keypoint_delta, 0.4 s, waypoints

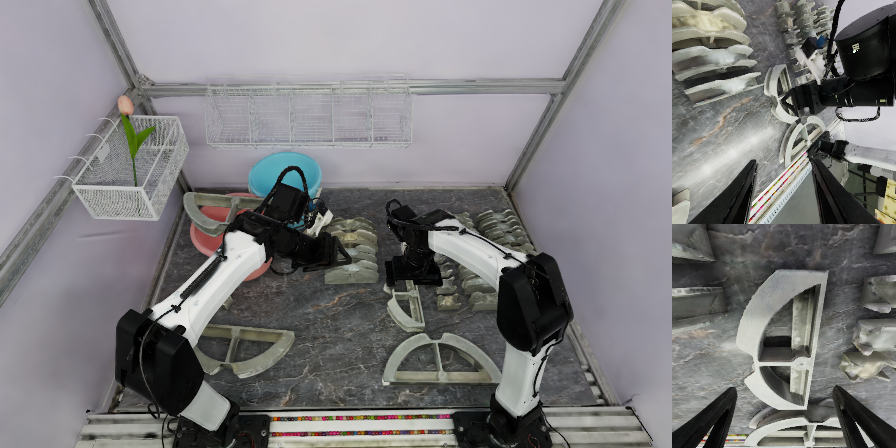R 191 785 441, -1 100 -1, 100 1 1, 90. L 4 640 419, 69 71 15, 72 -65 -24, 53. Camera 864, 0 77 64, 100 0 0

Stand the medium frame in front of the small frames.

R497529502495500506504500507 L500500500503497499497503501
